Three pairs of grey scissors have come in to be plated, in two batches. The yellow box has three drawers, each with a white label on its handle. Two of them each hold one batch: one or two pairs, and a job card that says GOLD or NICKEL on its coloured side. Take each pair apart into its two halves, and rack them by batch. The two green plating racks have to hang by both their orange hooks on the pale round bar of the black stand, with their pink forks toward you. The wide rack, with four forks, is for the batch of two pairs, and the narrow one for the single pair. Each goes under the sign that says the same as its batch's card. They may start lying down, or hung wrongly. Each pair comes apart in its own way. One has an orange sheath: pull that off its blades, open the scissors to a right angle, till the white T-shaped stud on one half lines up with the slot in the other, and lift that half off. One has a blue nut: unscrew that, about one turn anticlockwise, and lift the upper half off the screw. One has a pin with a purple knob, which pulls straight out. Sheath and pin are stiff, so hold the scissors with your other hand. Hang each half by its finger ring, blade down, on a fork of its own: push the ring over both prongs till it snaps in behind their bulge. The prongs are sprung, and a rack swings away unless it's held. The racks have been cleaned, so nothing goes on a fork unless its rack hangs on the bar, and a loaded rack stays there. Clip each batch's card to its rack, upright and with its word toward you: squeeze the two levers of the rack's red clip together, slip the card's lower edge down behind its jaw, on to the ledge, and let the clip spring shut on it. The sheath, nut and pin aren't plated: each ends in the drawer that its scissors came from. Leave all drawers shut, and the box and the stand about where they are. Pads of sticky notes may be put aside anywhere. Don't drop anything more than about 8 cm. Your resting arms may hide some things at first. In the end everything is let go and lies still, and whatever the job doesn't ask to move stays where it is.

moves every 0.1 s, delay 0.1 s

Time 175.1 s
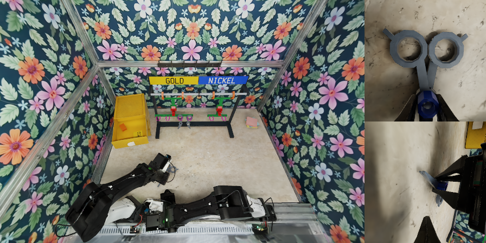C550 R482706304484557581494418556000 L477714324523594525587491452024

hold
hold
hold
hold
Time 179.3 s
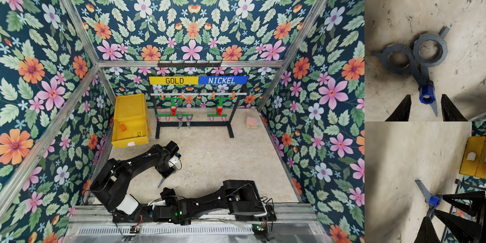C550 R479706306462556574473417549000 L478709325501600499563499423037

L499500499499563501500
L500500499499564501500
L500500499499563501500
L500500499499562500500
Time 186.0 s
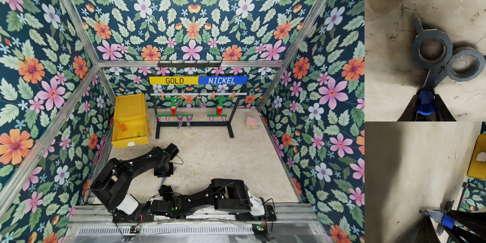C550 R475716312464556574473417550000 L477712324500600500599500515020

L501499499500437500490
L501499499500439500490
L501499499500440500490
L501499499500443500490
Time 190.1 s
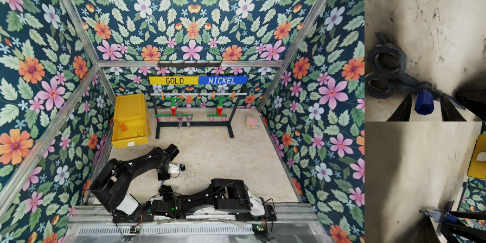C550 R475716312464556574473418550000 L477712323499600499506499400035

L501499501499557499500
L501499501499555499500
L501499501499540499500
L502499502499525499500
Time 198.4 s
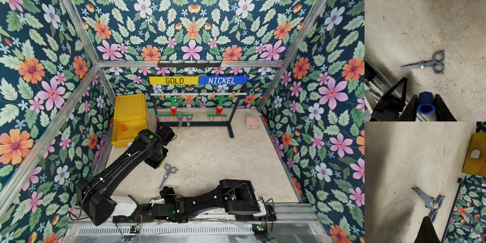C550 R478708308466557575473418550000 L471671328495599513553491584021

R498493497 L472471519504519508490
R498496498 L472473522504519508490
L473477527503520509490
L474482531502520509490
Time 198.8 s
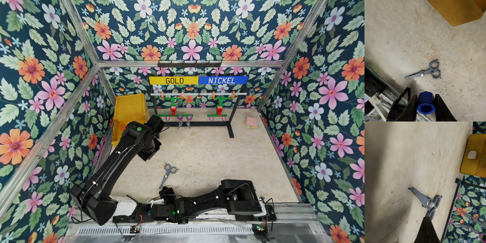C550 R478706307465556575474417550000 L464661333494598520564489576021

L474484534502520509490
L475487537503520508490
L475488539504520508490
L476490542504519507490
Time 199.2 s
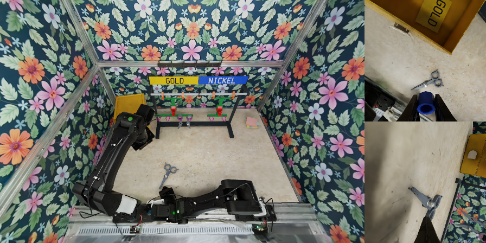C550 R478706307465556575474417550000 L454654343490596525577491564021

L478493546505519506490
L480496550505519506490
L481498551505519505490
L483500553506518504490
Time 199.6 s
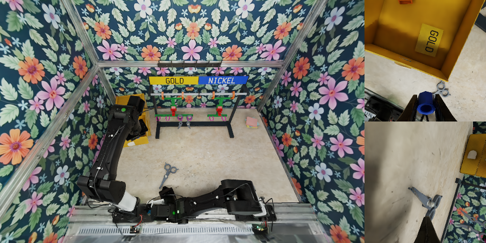C550 R478706307465556575474417550000 L446651354488595527585496552021

L484501554507518503490
L485502555507517503490
L486505557507517502490
L487507558507516502490
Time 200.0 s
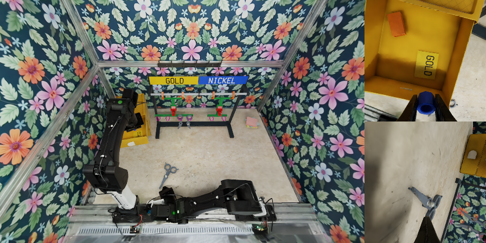C550 R478706307465556575474417550000 L439652366488594531592499539021

L487510557507516502490
L489518552507514502490
L491526548507513501490
L494529541507511501490
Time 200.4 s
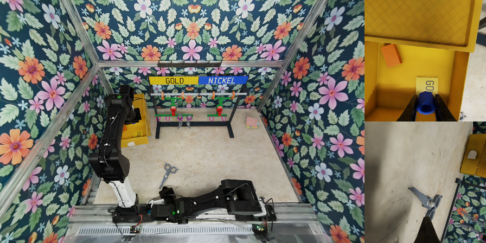C550 R478706307465556575474417550000 L435656379490593534596501527021

L497533532506508500490
L499532525506505499490
L499528521506503499490
L499519519507502499490
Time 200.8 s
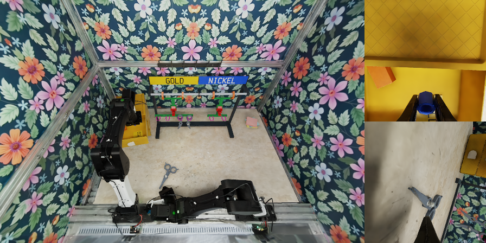C550 R478706307465556575474417550000 L434667383491594534598502521021

L499512518508501499490
L499505516508501499490
L499503514508501499490
L499502513508501499490
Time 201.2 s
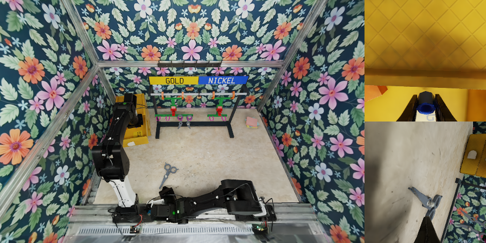C550 R478706307465556575474417550000 L434673385491594534598502520021

L499504511507501498490
L499503511507501498490
L499502511507501498490
L499500511507500499490
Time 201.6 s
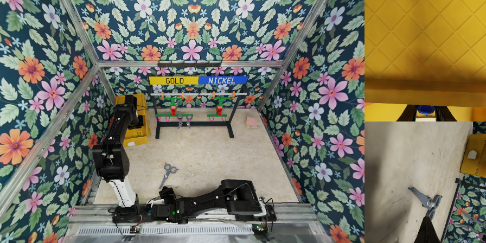C550 R478706307465556575474417550000 L434676385491594534598502520021

L499500510506500499490
L500500509506500499490
L500500509505501498490
L500500508505501498490
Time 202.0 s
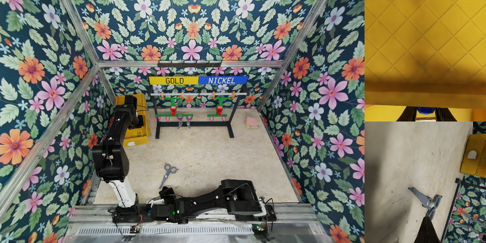C550 R478706307465556575474417550000 L434675386491593536598502520021

L500500508504500499490
L500500506503500499490
L500500503
hold
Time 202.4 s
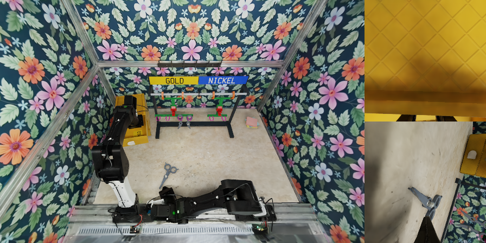C550 R478706307465556575474417550000 L433675387491591540598501520021

hold
hold
hold
L500500499500500500514
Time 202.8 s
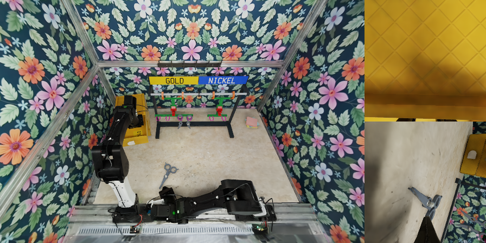C550 R478706307465556575474417550000 L433675388492591541598500520021

L500500499499500500514
L500500499500500500511
hold
hold
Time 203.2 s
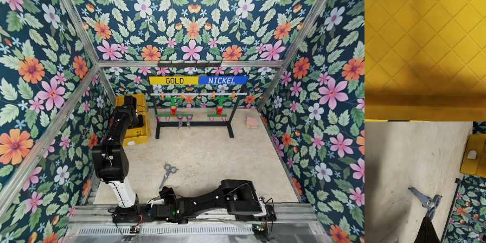C550 R478706307465556575474417550000 L434676388492591540598500520033

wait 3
L500484500
L500470500
L500448499
L499437497499500500500
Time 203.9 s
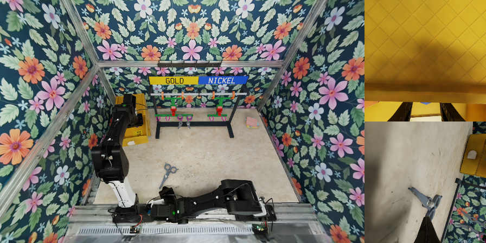C550 R478706307465556575474417550000 L434670388492591542598499520034

L495467482491497499529
L491506469483495497529
L490536460477494496516
L491535464479495496500
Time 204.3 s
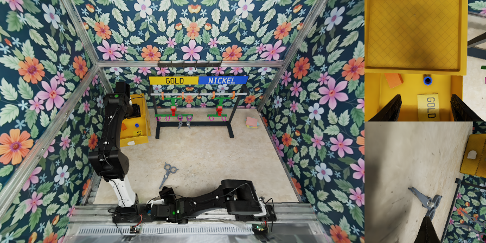C550 R478706307465556575474417550000 L432654385491590542598499522062

L496520478487496497500
L504512486493497498500
L510510490495498498500
L512509491496498499500
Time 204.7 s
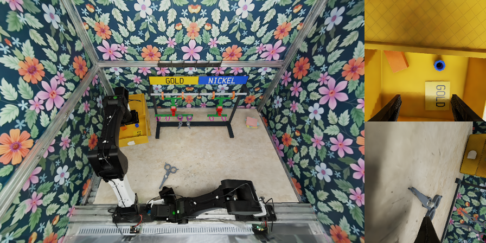C550 R478706307465556575474417550000 L429661378492595529597500526062

L512505493498498499500
L513503494
L512503495499499499500
L511503496
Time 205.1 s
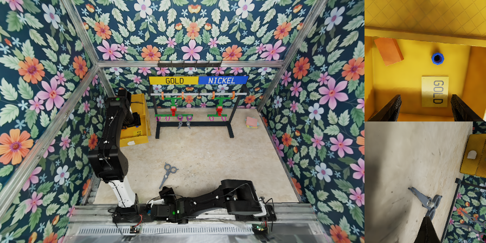C550 R478706307465556575474417550000 L432663376493596526596500527062

L511503497499499500500
L508502498
L506501499
L503500499
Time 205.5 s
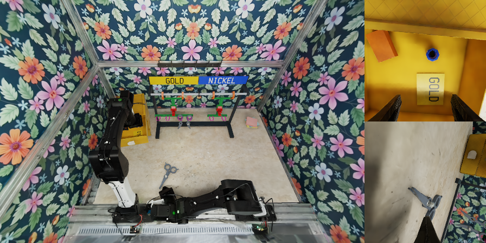C550 R478706307465556575474417550000 L434664375494596526596499527062

L502500499
L503500500
L503500500
L502500500
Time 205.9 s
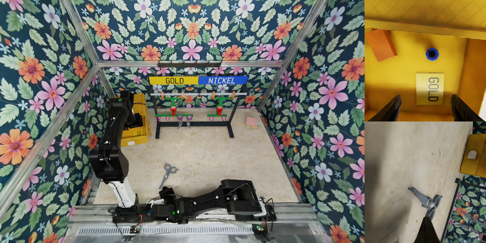C550 R478706307465556575474417550000 L435664375494597525596499527062

hold
hold
hold
hold
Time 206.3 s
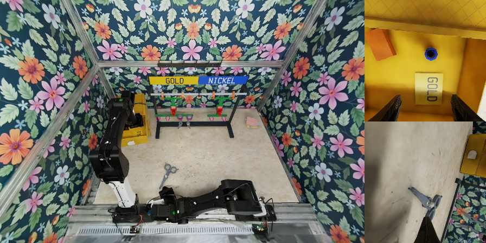C550 R478706307465556575474417550000 L435664375493596525596500528062

hold
hold
L500510503
L500519506
L499522507499499500500
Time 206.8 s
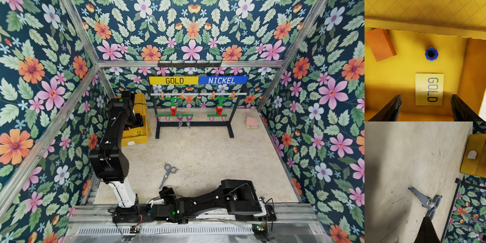C550 R478706307465556575474417550000 L435666375493597525596500528062

L499519510
L499516511
L500518510
L500517508
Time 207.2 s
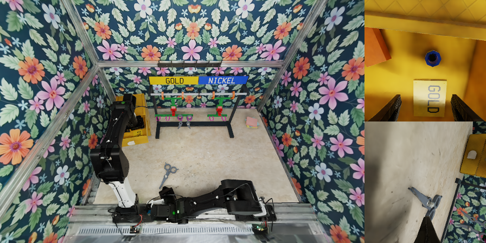C550 R478706307465556575474417550000 L435671376493597524596500529062

L500513508
L499513507
L499514506
L499516504
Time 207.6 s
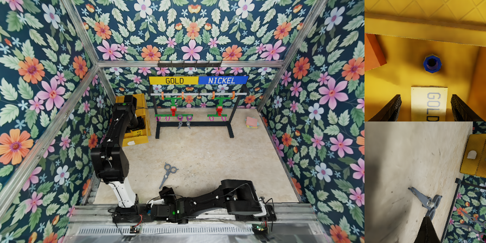C550 R478706307465556575474417550000 L435673377493596525596500529062

L500514504
L500511504
L500508504
L500506503
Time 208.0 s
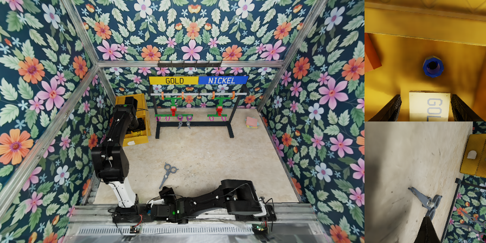C550 R478706307465556575474417550000 L435676377493597525596500529062

L499506502
L500506502
L500506502
L500506502
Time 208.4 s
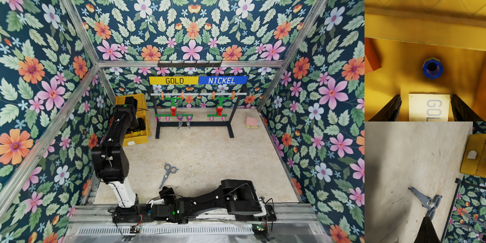C550 R478706307465556575474417550000 L435676378493596526596500529062

L500506501
L500506501
L500505500
L500504500
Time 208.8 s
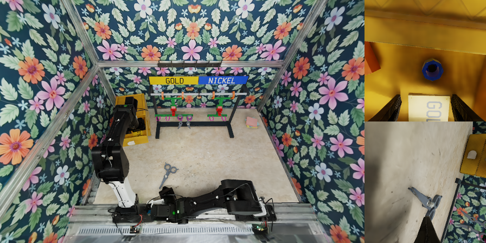C550 R478706307465556575474417550000 L435677378493596526596500529062

L500503500
L500503500
L500503500
L500503500
L500503499
L500503499
L500502498
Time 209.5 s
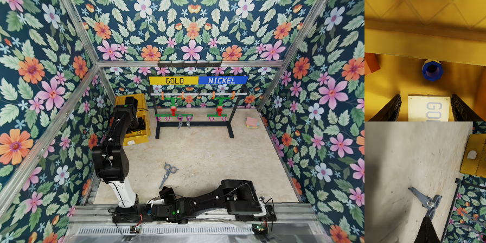C550 R478706307465556575474417550000 L435677379492596527596500529062

L500502498
L500502498499500499483
L500502498499500499483
L500502498499500499490
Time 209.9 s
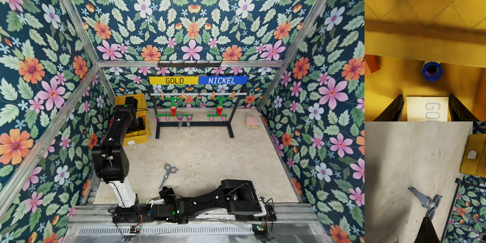C550 R478706307465556575474417550000 L435677379492596527596500529053

L500502498499500499494
L501502498499500499494
L501502498499500499494
L501502498499500500504
L500502498
L500502498
L500502498
L500502498
L500502498
L500502498
L500502498
R509495496500499500500 L500492497
R518491491500497500500 L500481497
R530485486500495500500 L501468496
R535475481500493502500 L501454496
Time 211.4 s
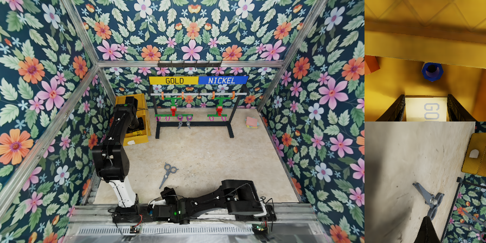C550 R481707306465557574471418550000 L435676379492597524596500529051

R529471482500494504500 L501448498503500500500
R529472482499494504500 L500451497504500500500
R532477482499494502500 L500460495
R534482484500494500500 L500468494
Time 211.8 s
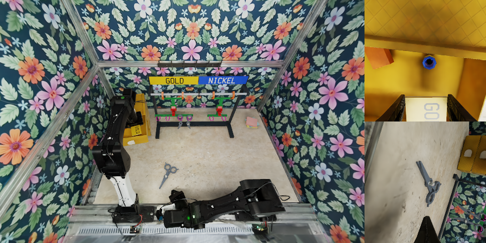C550 R490700301460556572470417548000 L435666379493597524596500529051

R532483485500494500500 L501475495
R531484487500495500500 L500481497503500500500
R524490492500497499500 L509476490506500500500
R515494496 L517468485510499500500
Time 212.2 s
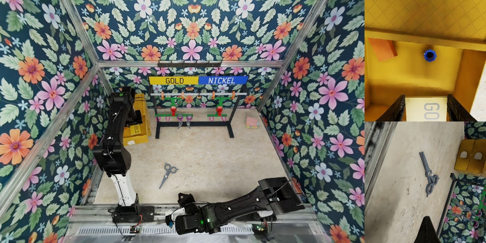C550 R499694295454556569468417545000 L435662377493598520596501529051

R509499500 L526461479514498500500
R508501501 L530454473517497500500
R507500500 L529449473519495500500
R507500500 L517457482517495501500
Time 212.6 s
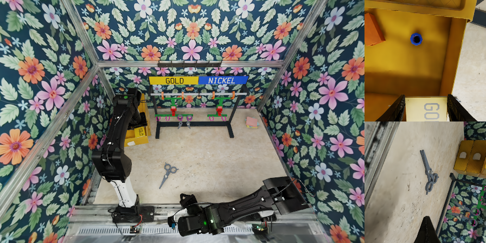C550 R501693295453556569467417545000 L444658370494597523596499528051

R506499500 L517465483516494500500
R504498500 L519472480514493499500
R501498501 L525471476515493499500
L520468484516494498500
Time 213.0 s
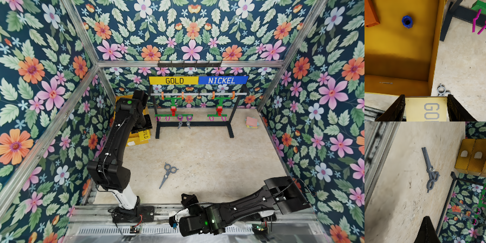C550 R502693295454556569466417545000 L451654364494596527595497531051

L519471484517493497500
L521476483517492496500
L527480479516492495500
L521477486516494495500
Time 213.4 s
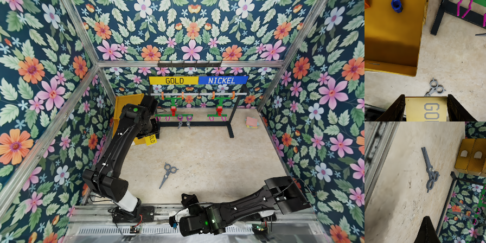C550 R502693295454556569467417545000 L462652355495594533594494532051

L519481489516492494500
L521487489515491493500
L528492485514492492500
L521487491514493492500
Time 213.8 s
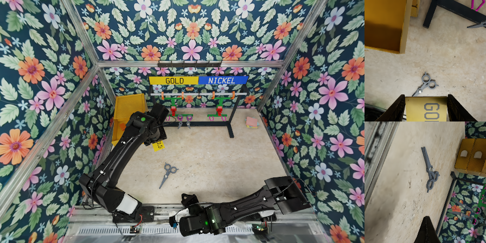C550 R502693295454556569467417545000 L469653350496593537593491535051

L519489494514492491500
L521493494513492491500
L527499490512493491500
L522493494511494491500
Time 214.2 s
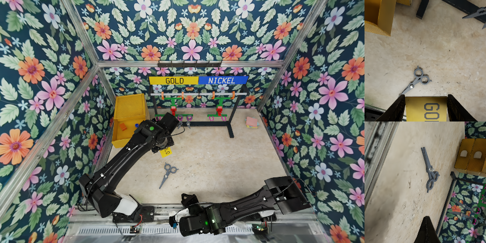C550 R502693295454556569467417545000 L480659343498592539592487537051

L521495497511493491500
L522497498511493490500
L526505495509494491500
L521498498509495491500
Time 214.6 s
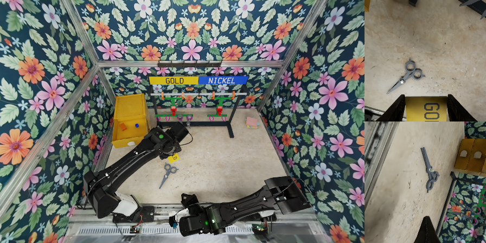C550 R502693295454556569467417545000 L488665339500592539590483539051

L522499501509494491500
L525504502508494492500
L530513499506495493500
L524507502506496493500
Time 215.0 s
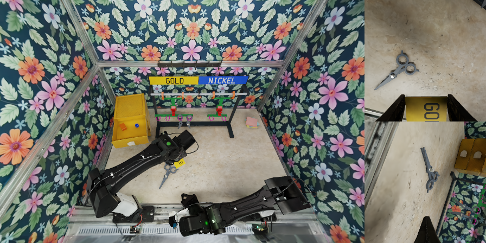C550 R502693295454556569467417545000 L495672335502592539589480541051

L524507503506495493500
L527507503506495493500
L532514500504496494500
L525508502504497495500
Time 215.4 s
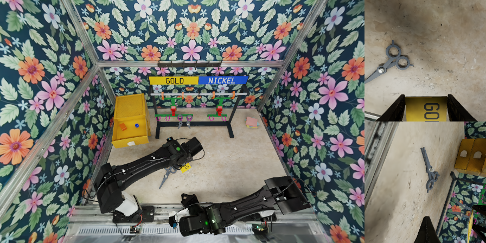C550 R502693295454556569467417545000 L502680333502593538588480544051

L525508503504496495500
L528508502504496495500
L534515500502497496500
L528507502503497496500
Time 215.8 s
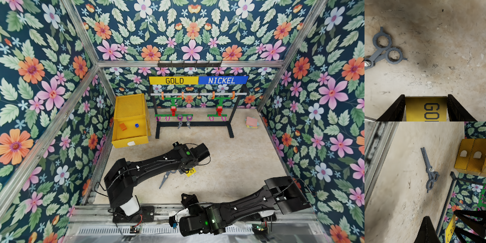C550 R502693295454556569467417545000 L508689331500594535587483546051

L530504504503497496500
L536501504503497495500
L543506502502498496500
L533503502502498496500
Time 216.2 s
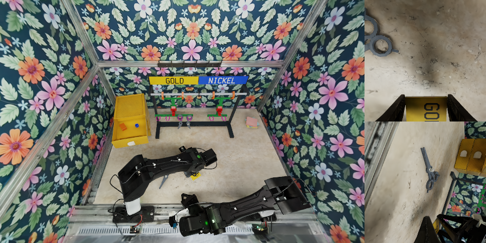C550 R502693295454556569467417545000 L514697329496595532587488548051

L533502501501498498500
L537499500500498500500
L544502498498498502500
L531501496498498502500
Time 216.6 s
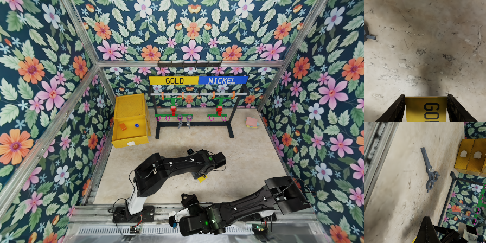C550 R502693295454556569467417545000 L526704329492595529587492549051

L519502495498498503500
L513499496499498503500
L516499498499499503500
L516500497
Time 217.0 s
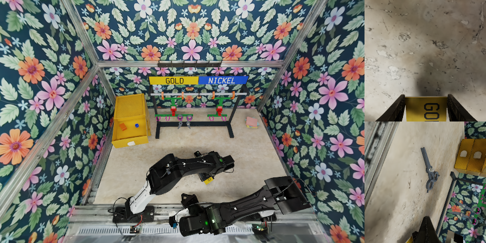C550 R502693295454556569467417545000 L533709327487596526586498550051

L512498497499500502500
L507495499
L506494500
L504494500
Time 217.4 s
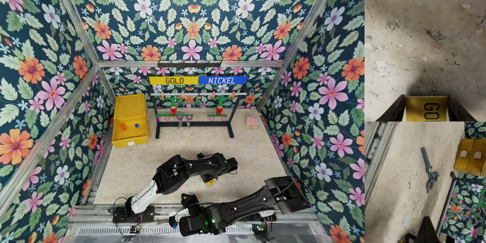C550 R502693295454556569467417545000 L536714326483596523586503550051

L504495501
L504498501
L504498501
L504497501502500498500
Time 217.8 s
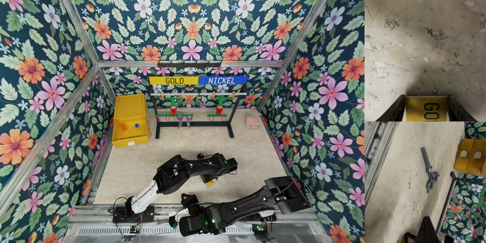C550 R502693295454556569467417545000 L536715326483596523586503551051

L505495501502500498500
L505495501502500498500
L505495501502500498500
L505495501502500498500
L505495501502500498500
L503495502
